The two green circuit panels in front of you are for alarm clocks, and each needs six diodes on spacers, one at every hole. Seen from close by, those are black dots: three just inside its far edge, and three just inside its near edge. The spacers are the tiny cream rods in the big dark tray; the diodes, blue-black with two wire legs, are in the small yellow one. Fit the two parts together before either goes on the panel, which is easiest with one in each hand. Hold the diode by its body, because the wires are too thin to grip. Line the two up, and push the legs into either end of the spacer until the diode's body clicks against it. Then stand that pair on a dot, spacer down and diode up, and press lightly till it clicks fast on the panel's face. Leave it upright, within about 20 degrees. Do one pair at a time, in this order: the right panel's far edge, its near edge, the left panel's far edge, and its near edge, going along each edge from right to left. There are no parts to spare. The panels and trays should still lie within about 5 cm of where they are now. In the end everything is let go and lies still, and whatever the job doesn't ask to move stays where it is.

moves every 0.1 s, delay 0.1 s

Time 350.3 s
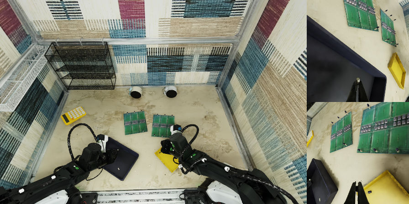C551 R508702344451561562582556509003 L450709334556560557577437491003

R473450509531475510500 L533457523535524488500
R473451507531475510500 L532455522536524488500
R474453505531475509500 L531454521537524488500
R474452504531474509500 L530454519537525488500
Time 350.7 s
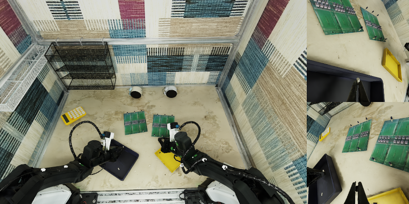C551 R503697347435546561575555538004 L458709339572547551568437463003

R475451503532474510500 L530453518538525488500
R475451502532474510500 L530451519539525487500
R475451499533474510500 L531449521540525487500
R475451498534474509500 L530450519540525487500
